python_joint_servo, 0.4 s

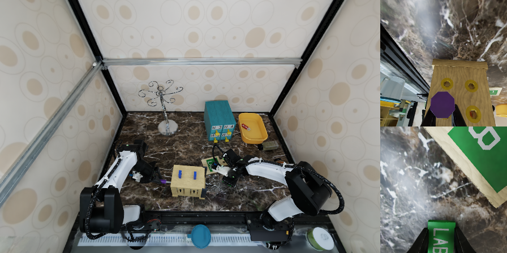R joints 36 87 42 -35 -5 -24, 202 -138 16, 7 17 -98, 87 -49 -3, 30. L joints -2 74 50 -74 31 -85, 161 217 119, -13 -51 -85, 99 -9 -10, 17. Camera -137 68 883, 65 0 -76, 0 -100 1
right.servo_j([0.628, 1.527, 0.728, -0.608, -0.094, -0.420])
right.gripper.move(0.030)
left.servo_j([-0.031, 1.297, 0.870, -1.296, 0.533, -1.486])
left.gripper.move(0.017)

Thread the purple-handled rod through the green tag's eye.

right.servo_j([0.624, 1.507, 0.719, -0.532, -0.075, -0.418])
right.gripper.move(0.025)
left.gripper.move(0.000)
